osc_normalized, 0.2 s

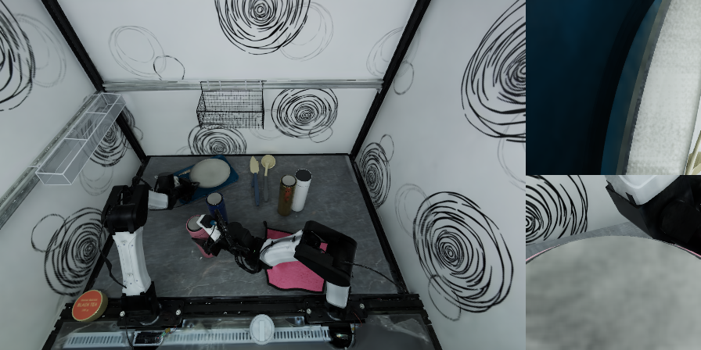R 220 148 165, 42 88 -21, 90 -43 0, 64. L 537 246 27, 75 -46 -48, 41 -24 88, 8. Camera -133 -56 881, 65 -2 -76, -2 -100 0

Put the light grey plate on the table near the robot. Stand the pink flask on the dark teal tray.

[-0.007, -0.117, 0.096, -0.007, 0.006, -0.039, 0.50, -0.097, 0.025, 0.077, -0.001, -0.005, -0.023, 1.00]
